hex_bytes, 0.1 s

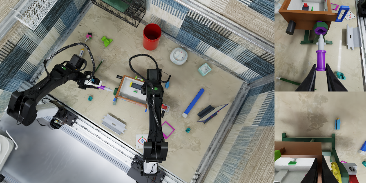R 83 1056 206, 6 97 22, 95 1 -31, 9. L -224 1082 235, 67 71 -23, -31 -1 -95, 24. Camera 1189, 0 98 18, 100 0 0

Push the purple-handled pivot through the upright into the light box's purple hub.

800800800800800800FFF800800800800800800FE4
